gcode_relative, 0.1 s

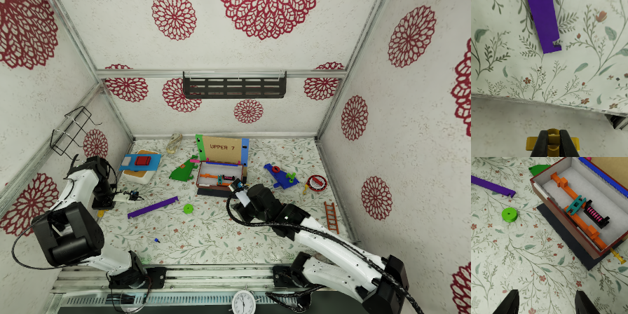R 213 -75 201, 55 55 -63, 72 -70 2, 45. L 241 454 123, -3 23 -97, -98 -17 -1, 10. Camera -130 -64 879, 64 0 -77, -1 -100 0

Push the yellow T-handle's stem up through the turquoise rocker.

T1 G91 G1 X-1.5 Y13.1 Z-0.3 A1.0 B-0.6 C-0.9 S46.0
T2 G91 G1 X0.9 Y-12.8 Z3.8 A-2.3 B-0.8 C1.0 S0.0
